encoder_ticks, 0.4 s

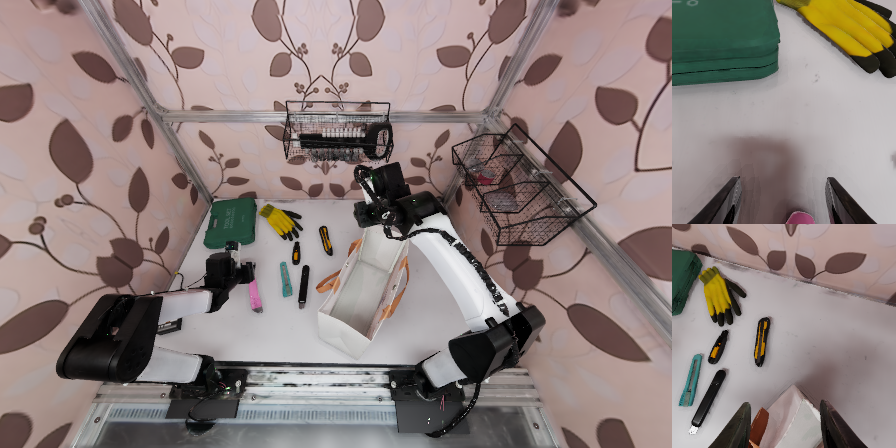R joints 24 91 99 -54 0 5, 392 -133 303, 63 27 -73, 34 -94 -6, 46. L joints -4 87 24 22 -2 -6, 358 287 44, 76 -2 -65, 3 -100 7, 59. Camera -53 -56 798, 63 1 -78, 1 -100 0
2322,3082,3169,1433,2052,2103,46,2003,3035,2326,2303,2028,1975,59

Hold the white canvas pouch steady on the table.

2135,3227,3404,1083,1884,1568,46,1961,3042,2580,1769,2010,1831,59
